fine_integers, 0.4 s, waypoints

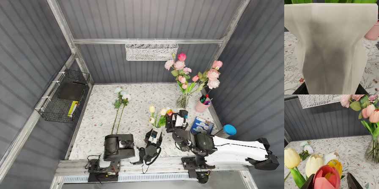R 197 -108 305, 97 15 -19, 11 -98 -19, 47. L 184 -42 94, 90 -42 -13, -42 -91 2, 61. Camera -122 65 891, 63 -2 -78, -3 -100 0
19686,-10784,30478,-22667,453,-18431,4690,18390,-4243,9391,21066,-4492,18496,6074

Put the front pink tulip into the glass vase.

19713,-10108,31280,-22118,623,-18023,4756,18388,-4249,9394,21063,-4508,18498,4444
